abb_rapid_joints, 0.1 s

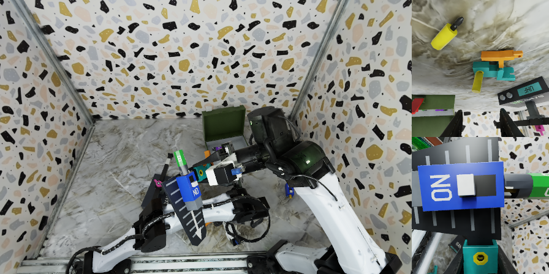R joints 34 71 100 -66 -55 -71, 135 -50 449, -5 93 -35, 75 27 60, 34. L joints -77 142 133 -91 -28 77, 179 -107 100, 42 25 -87, -43 90 5, 39. Camera -119 -55 884, 64 -2 -77, -3 -100 0
T_ROB_R: MoveAbsJ [33.6,71.3,99.5,-66.2,-55.2,-71.3], vmax, fine, tool0;
T_ROB_R: g_MoveTo 33.8;
T_ROB_L: MoveAbsJ [-76.9,142.0,133.2,-90.9,-27.6,76.7], vmax, fine, tool0;
T_ROB_L: g_MoveTo 39.4;

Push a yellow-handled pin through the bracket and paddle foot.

T_ROB_R: g_MoveTo 0.0;
T_ROB_L: MoveAbsJ [-76.3,141.3,130.7,-86.4,-28.0,80.6], vmax, fine, tool0;
T_ROB_L: g_MoveTo 39.8;
